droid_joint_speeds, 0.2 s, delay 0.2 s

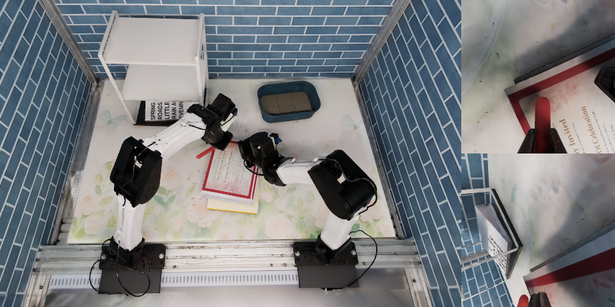R joints 36 105 44 27 4 93, 382 -46 70, 72 43 -55, -47 -28 -84, 0. L joints -36 119 96 -50 0 -1, 378 29 90, 24 -17 -96, -58 -82 0, 12. Camera -123 17 963, 46 -3 -89, -2 -100 2

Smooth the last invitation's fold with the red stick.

[0.00, 0.18, -0.07, 0.25, 0.00, 0.00, 1.00, -0.02, 0.01, -0.06, 0.08, -0.04, -0.03, 1.00]
